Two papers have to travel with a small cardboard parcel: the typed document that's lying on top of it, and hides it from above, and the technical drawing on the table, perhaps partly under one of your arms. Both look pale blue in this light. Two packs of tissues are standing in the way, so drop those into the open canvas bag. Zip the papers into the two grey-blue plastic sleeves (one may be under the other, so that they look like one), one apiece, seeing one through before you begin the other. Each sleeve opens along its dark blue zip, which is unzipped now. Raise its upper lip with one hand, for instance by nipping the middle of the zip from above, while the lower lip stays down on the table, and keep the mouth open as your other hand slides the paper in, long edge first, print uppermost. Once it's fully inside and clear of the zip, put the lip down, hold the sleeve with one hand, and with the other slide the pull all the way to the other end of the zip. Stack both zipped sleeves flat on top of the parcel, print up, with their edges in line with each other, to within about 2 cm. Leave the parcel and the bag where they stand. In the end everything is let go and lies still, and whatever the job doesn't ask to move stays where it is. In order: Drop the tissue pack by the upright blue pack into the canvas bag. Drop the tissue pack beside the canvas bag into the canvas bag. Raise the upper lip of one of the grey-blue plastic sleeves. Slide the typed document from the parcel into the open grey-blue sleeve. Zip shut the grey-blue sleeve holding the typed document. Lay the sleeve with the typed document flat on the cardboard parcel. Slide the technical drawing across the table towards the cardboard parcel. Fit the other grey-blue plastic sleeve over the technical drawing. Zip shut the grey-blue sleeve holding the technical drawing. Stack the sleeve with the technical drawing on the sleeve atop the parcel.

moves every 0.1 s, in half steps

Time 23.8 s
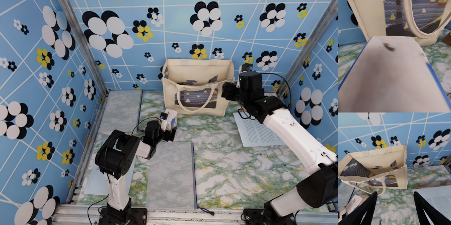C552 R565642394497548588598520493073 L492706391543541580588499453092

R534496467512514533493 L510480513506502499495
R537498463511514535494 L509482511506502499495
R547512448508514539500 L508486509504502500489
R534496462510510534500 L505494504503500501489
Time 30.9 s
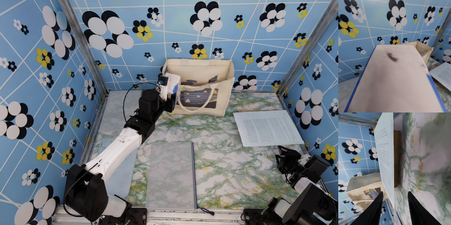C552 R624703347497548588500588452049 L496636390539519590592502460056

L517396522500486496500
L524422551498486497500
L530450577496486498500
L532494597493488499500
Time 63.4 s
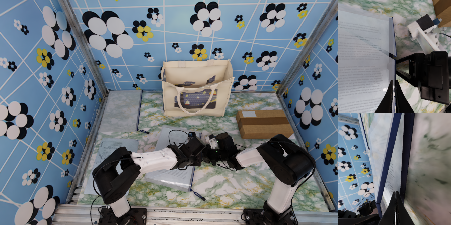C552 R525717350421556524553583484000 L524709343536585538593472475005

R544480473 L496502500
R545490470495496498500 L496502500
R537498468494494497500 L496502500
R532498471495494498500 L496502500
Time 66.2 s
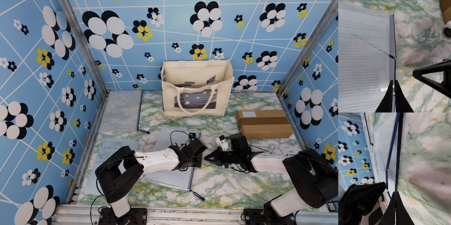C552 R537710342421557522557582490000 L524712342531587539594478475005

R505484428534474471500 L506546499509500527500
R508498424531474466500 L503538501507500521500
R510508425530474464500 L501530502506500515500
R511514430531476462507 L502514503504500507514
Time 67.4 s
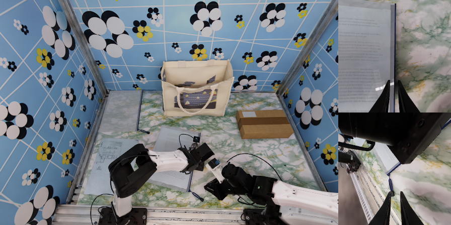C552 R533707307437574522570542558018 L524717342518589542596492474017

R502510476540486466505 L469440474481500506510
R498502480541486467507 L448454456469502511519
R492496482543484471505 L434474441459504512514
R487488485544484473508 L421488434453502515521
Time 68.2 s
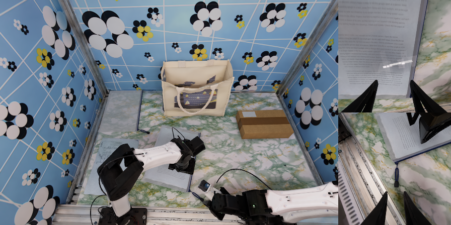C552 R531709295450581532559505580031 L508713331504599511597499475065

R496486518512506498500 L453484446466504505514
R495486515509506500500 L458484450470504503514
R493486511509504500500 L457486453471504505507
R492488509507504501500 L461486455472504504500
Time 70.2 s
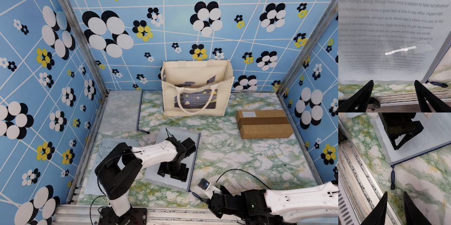C552 R531708298452579538562500579031 L497715320496599486596500473083

L498496497
L496496498
L497498499
hold
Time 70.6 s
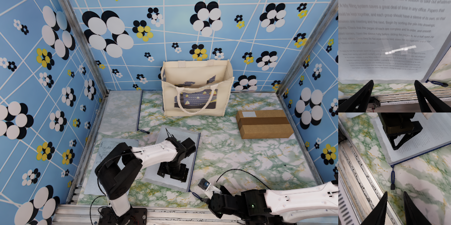C552 R531708298452579538562500578031 L496715319496599485596500473083

hold
hold
R493526499 L495510498
R487546501498498501500 L491522496
R487554501 L491526496
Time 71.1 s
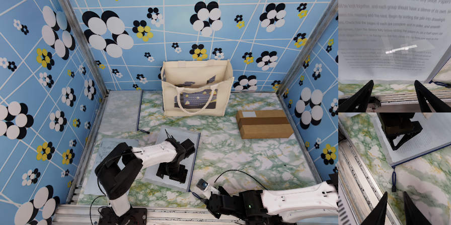C552 R530711298453580538562500579031 L495717318495599484596501473083

R493556499 L498526501
R489542501 L506524506504500495500
R489534504 L507524508504500495500
R494532506 L506526506
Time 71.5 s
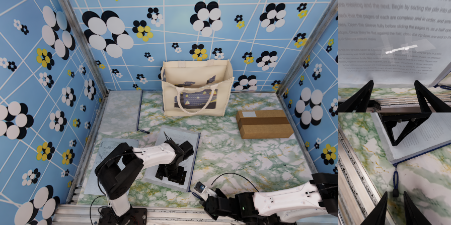C552 R528717298452580537561500579031 L494719318495599484596500474083

R496528505 L506528506
R500526504 L506532506
R505522504 L505532504
R507516505 L504532502
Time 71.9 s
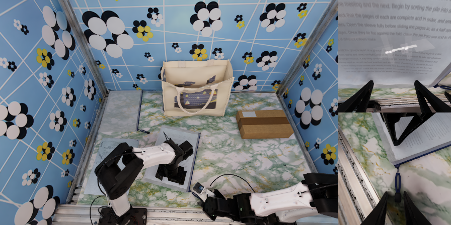C552 R527720298451579537561501579031 L494719318496599484596500474083

R509512504 L504532502
R512514505 L504532502
R514516504502498495493 L504532502
R515516505502498495493 L504530502
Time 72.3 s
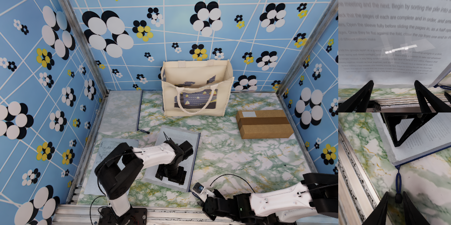C552 R526719298450578536561502579029 L494719318496599484596500474083

R514514504502498495486 L504532502
R509510504501498497486 L504532502
R509508500500498496488 L504532502
R507508496498498497491 L504532502
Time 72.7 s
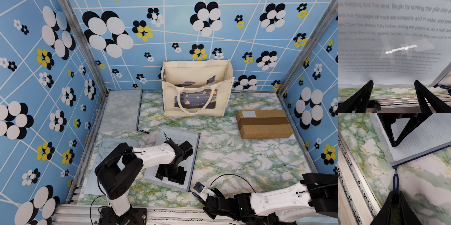C552 R527720299450578538561501579014 L494719318496599484596500474083

R507508496498498497495 L504532502
R507508496498498497495 L504532502
R507502496498498497495 L504532502
R507496496 L504532502
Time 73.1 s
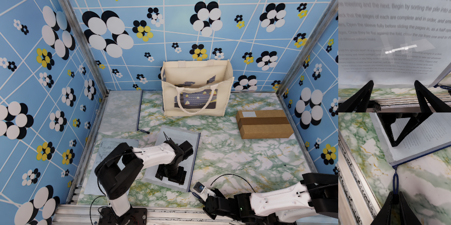C552 R527720299450578538561501579013 L494719318496599484596500474083

R507490496 L504530502
R507488496 L504532502
R507490496 L504532502
R504490495 L502532503
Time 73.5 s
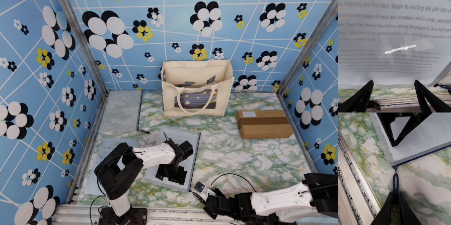C552 R527720299450578537561501579013 L494719317497599483596499474083

R502490495 L500532504
R502490495 L500532504
R502490495 L500532504
R502492496 L498532505
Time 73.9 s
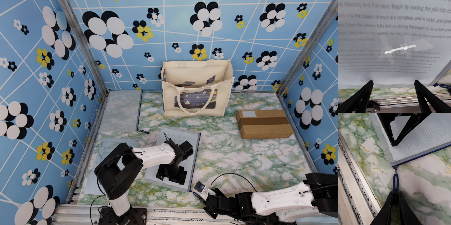C552 R528720299451579537561501579013 L495719317497599483596498474083

R501492497 L498532505
R501492497 L498532505
R501492497 L498532505
R499492498 L497532506
R499492498 L497532506
R499492498 L497532506
R499492498 L497532506
R499492498 L497532506
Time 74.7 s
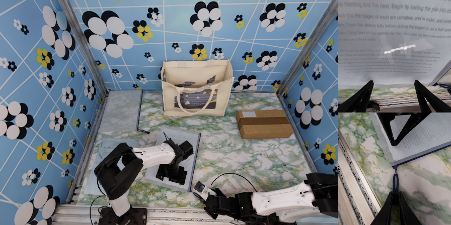C552 R528720299451579537561501579013 L495719317498599483596498474083

R499492498 L497532506
R497494499 L495534507505500504500
R497494499 L495534507505500504500
R496494500 L495534507505500504500
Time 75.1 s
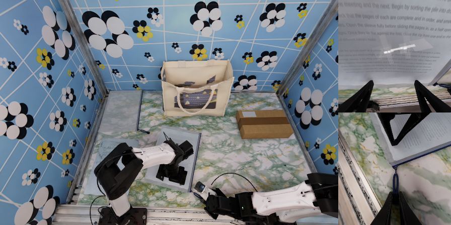C552 R528719299451579536561501579014 L495719317498598483596497474083

R496494500 L494534506505500504500
R501494518 L495534507505500504500
R506494535 L495534507505500504500
R511494560 L492534507505500504500
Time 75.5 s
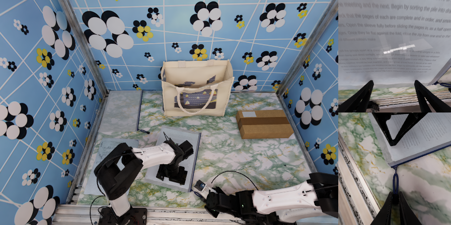C552 R529719301452580535560501580014 L495719317499599483597497474083

R516496581 L492534507504500507500
R514496573505500504490 L491534505504500507500
R513496575506500506490 L491534505504500507500
R516496581506500506490 L491534505504500507500
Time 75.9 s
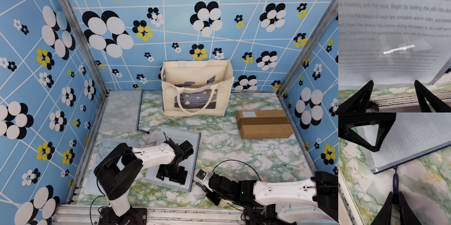C552 R533719312453581534560501580013 L496719317499599483597496474083

R514496582506500506490 L491534505504502507500
R514496586506500506490 L489534504502502508500
R515496591506500506490 L486534503502502508500
R512496585505500504490 L486534503502500508500
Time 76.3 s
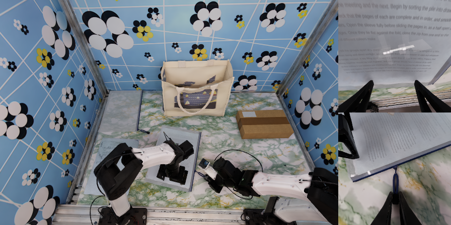C552 R536719324452581534560501580013 L496719318500599484596496474083

R513496587505500504490 L486534503502502508500
R515496591505502504490 L486534503502502508500
R513496584505500504490 L486534503502502508500
R515496588505500504490 L486534503502502508500
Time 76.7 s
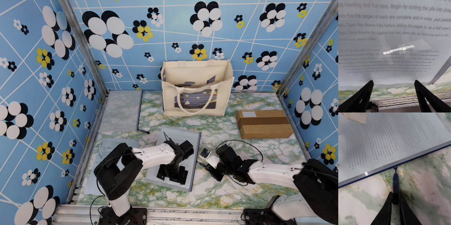C552 R539719334452581534560501580013 L496719318500599484596496474083

R516496592505502504490 L486534503502502508500
R515496588505502504490 L486534503502502508500
R517494591505502504490 L486534503502502508500
R519496595505502504490 L486534503502502508500
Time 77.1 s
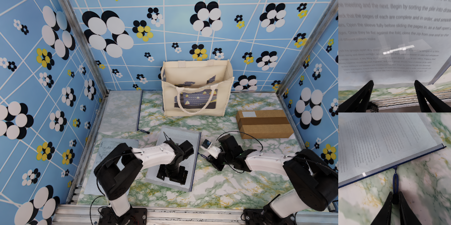C552 R542719347452581534560501580013 L496719318500599484596496474083

R517496591505502504490 L486534503502502508500
R519496595507502505490 L486534503502502508500
R520496597506502506490 L486534503502502508500
R520496592506502506490 L486534503502502508500
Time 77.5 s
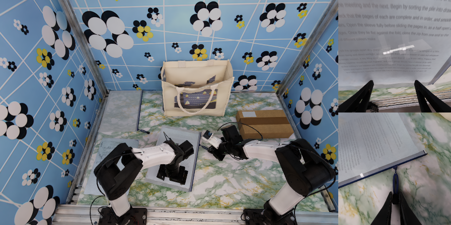C552 R545719359452581534560501580013 L496719318500599484596496474083

R520496588505502504490 L486534503502502508500
R517496578505502504490 L486534503502502508500
R515496572506502506490 L486534503502502508500
R513496564506502506490 L486534503502502508500
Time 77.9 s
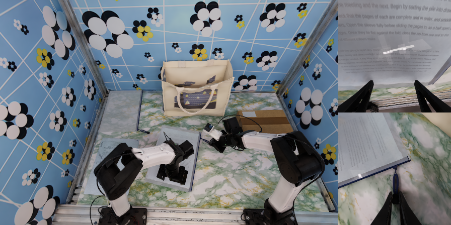C552 R547719369452581534560501580013 L496719318500599484596496474083

R511496551506502506490 L486534503502502508500
R511498547506502506490 L486534503502502508500
R509498543506502506490 L486534503502502508500
R509498543506502506490 L486534503502502508500
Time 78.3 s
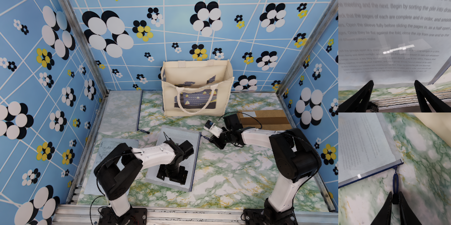C552 R548719373452581534560501580013 L496719318500599484596496474083

R509498541506502506490 L486534503502502508500
R509498541506502506490 L486534503502500508500
R509500541506502506490 L486534503502502508500
R507500537504502507490 L486534503502502508500
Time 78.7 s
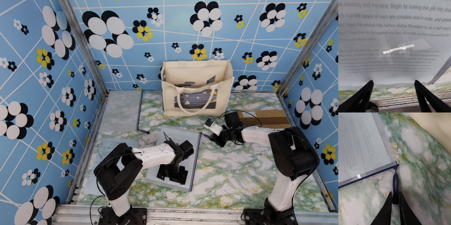C552 R549719375453581535560501580013 L496719318500599484596496474083

R507500533504502507490 L486534503502502508500
R506500527504502507490 L486534503502502508500
R504500523504502507490 L486534503502502508500
R504500523504502507490 L486534503502502508500
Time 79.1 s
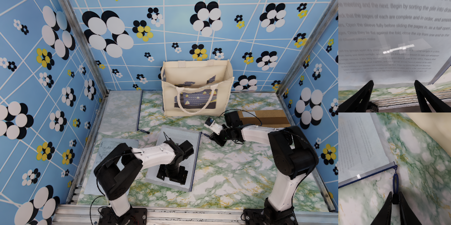C552 R549719376453581535560501580013 L496719318500599484596496474083

R504500523504502507490 L486534503502502508500
R504498523506502506490 L486534503502502508500
R503496521506502503490 L486534503502502508500
R505496520506504503490 L486534503502500508500
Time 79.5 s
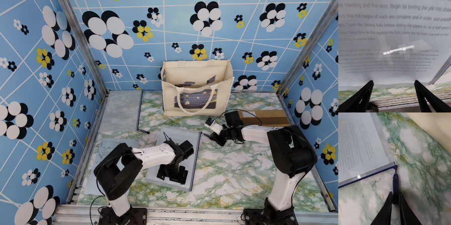C552 R549719377450580533559503581013 L496719318500599484596496474083

R504494519507504501490 L486534503502500508500
R504494516506504499490 L487534501500500509500
R506494515504504500490 L487534501500500509500
R505494513503504498490 L487534501500500509500
R505494513503504498490 L488534502500500509500
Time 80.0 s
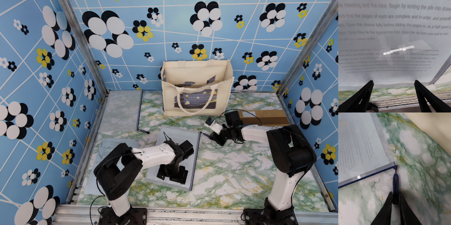C552 R549720377449579534558503581013 L496719318500599485596496474083

R506494510503504498490 L488534502502500508500
R506494510 L488534502502500508500
R505494509 L488534502500500509500
R505494509 L487534501500500509500
R505494509 L487534501500500509500
R505494509 L488534502500500509500
R504496507 L487534501500500509500
R504496507 L488534500499500507500
R502498503 L487534498499500507500
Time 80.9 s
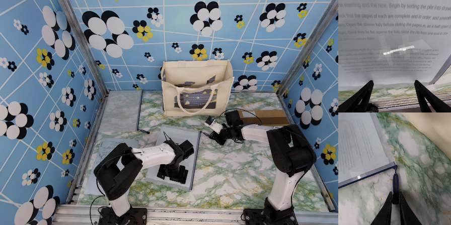C552 R549719378449579534559503581013 L497719319500599486596496474083

R502498503 L487534498499500507500
R502498503 L487534498499500507500
R502498503 L487534498498500508500
R502498503 L486534496498500508500
R502498503 L486534496498500508500
R502498503 L486534496498500508500
R502498503 L486534496498500508500
R502498503 L486534496498500508500
L486534496498500508500
R502498503502502499516 L486534496498500508500
R501498502502502499516 L486534496498500508500
R501498502502500499513 L486534496498500508500
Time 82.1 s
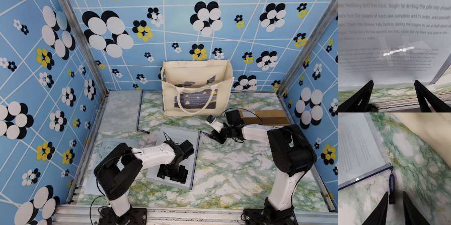C552 R550718380450578537563502578029 L497719319500599486596496474083

R495504487501492497500 L485534495498500508500
R495504487501492497500 L485534495498500508500
R495504487501492497500 L485534495498500508500
R494478485501492497500 L485534495498500508500
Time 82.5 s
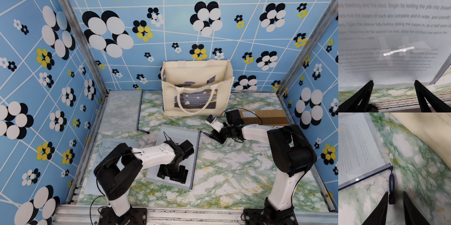C552 R550718380450578538563502578029 L497719319500599486596496474083

R493450483499492498500 L485534495498500508500
R486444471496508498500 L485504495498500508500
R478450457489524497500 L485474495498500508500
R472472442483538498500 L471454498500494509500
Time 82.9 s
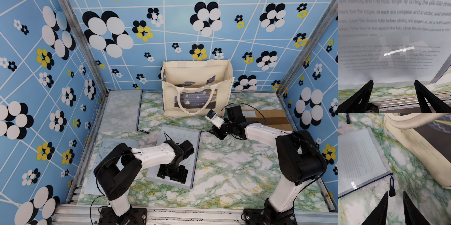C552 R550705382455575548568494573029 L496718318499599486596497474083

R464496421472544500500 L457436501505488509500
R454526402465542504500 L438442517517476509500
R453542393459540505500 L424456525524468509500
R471554404460530502500 L435480519519472512500
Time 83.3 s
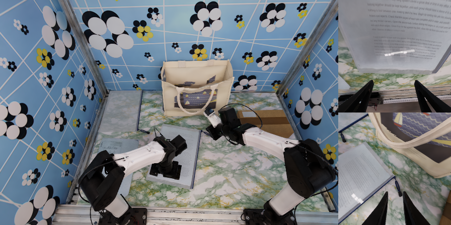C552 R544698379465574558582494558029 L489709320500600491598499482083

R475556408460532502500 L426494515518468515500
R476558405461534499500 L421496519521466513500
R474560406461526499500 L430496519520470511500
R472558403462526498500 L429490524524468509500
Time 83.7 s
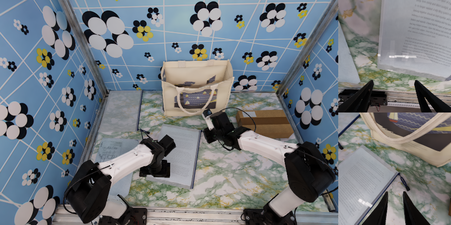C552 R540698373475576560592499539029 L476708322495600499600505499083

R476556405464530497500 L428490527527466510500
R481552414467526498500 L435494523522470510500
R473548412467526498500 L431490528525468511500
R475544415467532498500 L427490530525466511500
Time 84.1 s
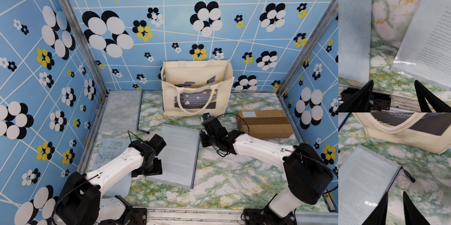C552 R538699368482578560597502526029 L467706324492599507599507512083

R479542422470526496500 L434494526522470510500
R478552416467528494500 L431490528525470511500
R485564412465532490500 L425490531528468512500
R489568416464528488500 L433492529524472509500
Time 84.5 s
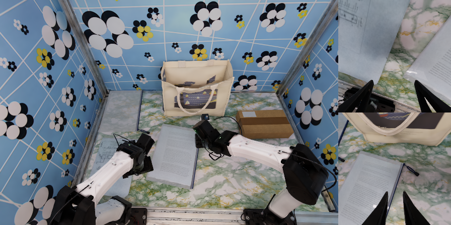C552 R533696364489578561599507509029 L456705326486598514595509530083

R488568410464528488500 L430488531527470510500
R494566409463534487500 L427486534528470512500
R496564415464528486500 L434490530525474511500
R494562409465530483500 L429488533526474513500
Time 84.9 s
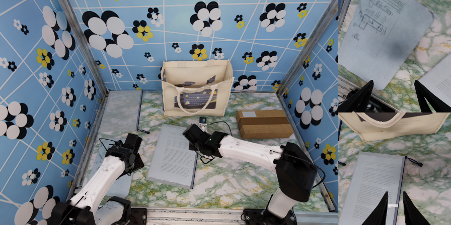C552 R527696359497581559599511490029 L444703328479596521587508549083

R501562405464534481500 L424486536528474512500
R505562412466528480500 L434488533525476511500
R516562422469518481500 L432484534526478513500
R529560433469508478500 L437484536526478513500
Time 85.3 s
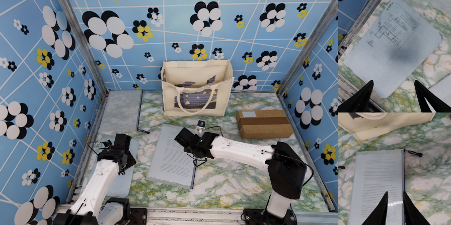C552 R524697355503583555596512476029 L434702330473593526579506562083

R527556439471502477500 L435484535526478513500
R523556443472498479500 L453486531520484511500
R521556444474496478500 L459488530518488511500
R521556444474494478500 L461488529518488511500
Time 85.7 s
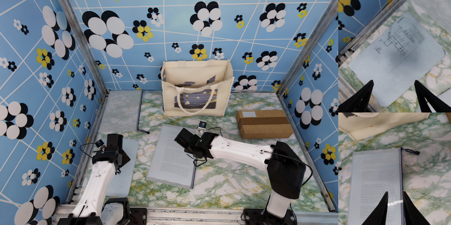C552 R525698354506584554596511473029 L428701332468590529573504569083

R519550448475494480500 L460488527518488511500
R518536455479494484500 L464490525515490510500
R518524467484496488500 L468488525515492510500
R516514479489498493500 L470488524514492508500
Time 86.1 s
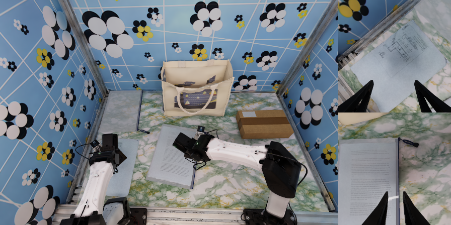C552 R526703349510587548597503475029 L423701333465588530568502573083

R514510488493500495500 L472490523514492508500
R508506493 L473490522514492508500
R503504498 L475492521512492509500
L481492520511494507500
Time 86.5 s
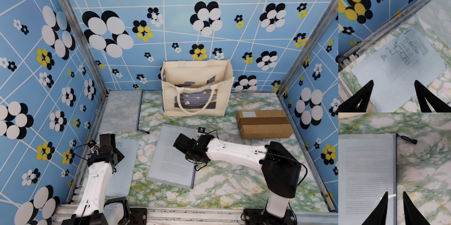C552 R527704347511589545597500475029 L420700334463587532565500576083

L485492518508496507500
L487494517508498507500
L488494516508498507500
L489494518508498507500
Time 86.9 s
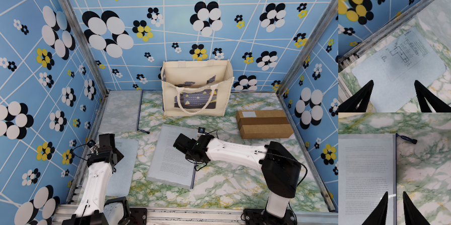C552 R527704347512589544597500475029 L420700334462587532565500576083

L491494517508498507500
L492494514506498506500
L494496510
L497498506
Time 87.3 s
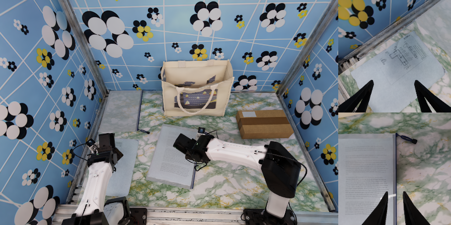C552 R527704347512589544597500475029 L418699336459585534564500577083

hold
hold
hold
hold
R503528505488498502500 L501506502
